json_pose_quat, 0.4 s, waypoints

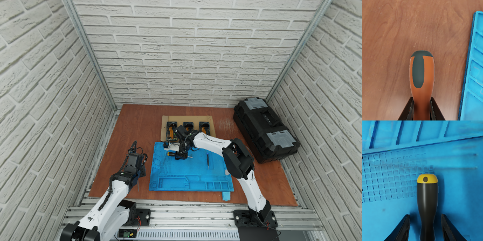R 328 81 22, 4 37 -93, 99 -11 0, 43. L 223 303 61, 55 16 -82, 25 -97 -2, 21. Camera -123 71 894, 64 -1 -77, 1 -100 2
{"right": {"position": [0.328, 0.081, 0.022], "rotation": [0.128, -0.731, -0.655, -0.142], "gripper": 0.043}, "left": {"position": [0.223, 0.303, 0.061], "rotation": [0.046, -0.946, -0.117, -0.299], "gripper": 0.021}}

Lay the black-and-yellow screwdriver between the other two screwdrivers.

{"right": {"position": [0.329, 0.079, 0.016], "rotation": [0.120, -0.739, -0.647, -0.141], "gripper": 0.044}, "left": {"gripper": 0.000}}
